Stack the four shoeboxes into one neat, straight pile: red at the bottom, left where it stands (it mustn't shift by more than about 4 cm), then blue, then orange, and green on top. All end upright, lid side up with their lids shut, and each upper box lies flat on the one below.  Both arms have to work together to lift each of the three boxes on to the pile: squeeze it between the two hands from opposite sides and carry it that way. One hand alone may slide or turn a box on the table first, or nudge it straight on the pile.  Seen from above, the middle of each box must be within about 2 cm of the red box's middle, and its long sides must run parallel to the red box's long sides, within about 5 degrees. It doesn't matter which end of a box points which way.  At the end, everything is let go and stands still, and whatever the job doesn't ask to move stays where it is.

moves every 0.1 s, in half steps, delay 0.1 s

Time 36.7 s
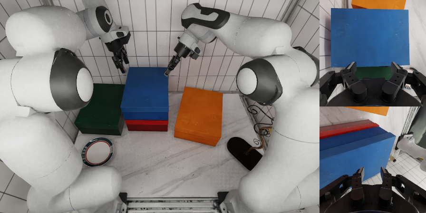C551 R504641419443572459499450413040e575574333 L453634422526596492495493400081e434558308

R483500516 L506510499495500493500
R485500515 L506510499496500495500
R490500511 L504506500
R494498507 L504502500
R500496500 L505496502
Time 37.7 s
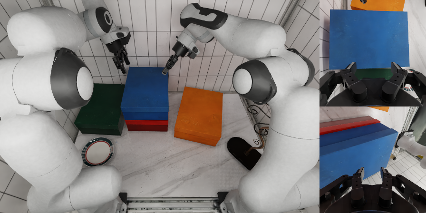C551 R501641421442570458500449414040e574577336 L454635422529595490495492400081e433558309

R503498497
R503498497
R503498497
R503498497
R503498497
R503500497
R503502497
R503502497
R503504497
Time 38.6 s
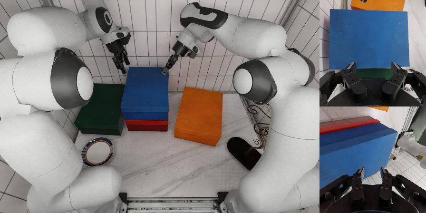C551 R501641421442570458500449414040e574576336 L454635422529595490495491400081e433559310

R503504497
R529514492501500497500 L522510499501502502500
R555524486502502495500 L543518498502502504500
R579534480504504494500 L565528498502504505500
R593540478506504493500 L576534499504504509500
R599544476508502492500 L580540497507504510500
R577536481510500493500 L556534497507504510500
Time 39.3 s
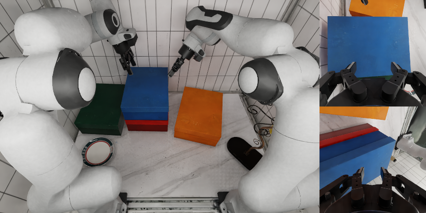C551 R511645419442570459495447416040e577573333 L464638422528595489493491401081e435559310

R574538480510498493500 L551534497505504511500
R574540480511498491500 L549532498506504513500
R582546477511498491500 L556534499506504515500
R569538483510498493500 L548530499507502512500
R573538481510498493500 L554530498507504512500
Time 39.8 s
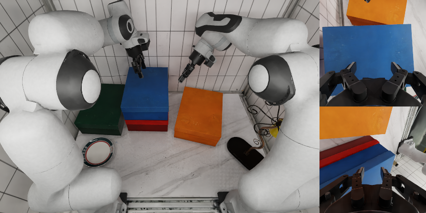C551 R525651415443573461491447415040e580569328 L476642421525596489490492401081e437560312

R579540480512498493500 L556530499507504512500
R587544479512498493500 L563532498507504512500
R571536482513498494500 L550526500507504510500
R574536480511498495500 L553528501507504510500
R576538479513498494500 L554530504507504512500
